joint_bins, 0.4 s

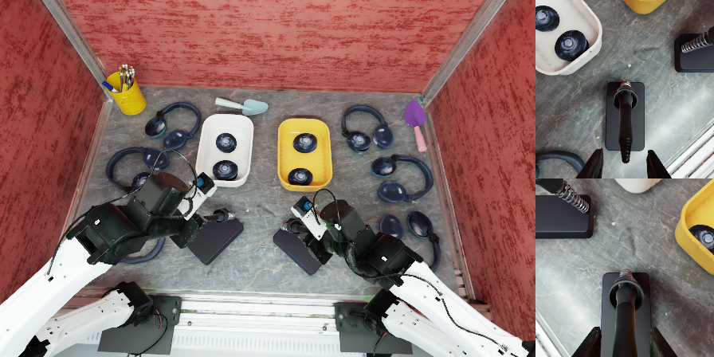R joints 44 54 45 -44 -3 -3, 182 -116 161, 39 45 -80, 76 -65 0, 34. L joints -40 60 65 -64 1 1, 191 142 218, 38 -33 -86, -66 -75 0, 33. Camera -26 -18 901, 43 0 -90, 3 -100 1

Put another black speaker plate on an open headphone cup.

127 128 127 127 127 126 95 130 169 145 158 121 100 166
